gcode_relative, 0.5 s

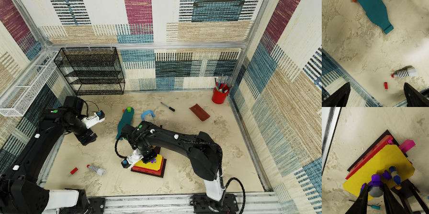R 186 8 113, -2 1 -100, 84 54 -1, 26. L 282 283 208, 29 0 -96, -74 -63 -23, 88. Camera -122 -65 881, 63 0 -77, -3 -100 -2

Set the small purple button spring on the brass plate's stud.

T1 G91 G1 X-0.9 Y-0.6 Z-7.3 A-0.3 B-0.2 C-0.3 S0.0
T2 G91 G1 X0.0 Y0.0 Z0.0 A0.0 B0.0 C0.0 S86.7
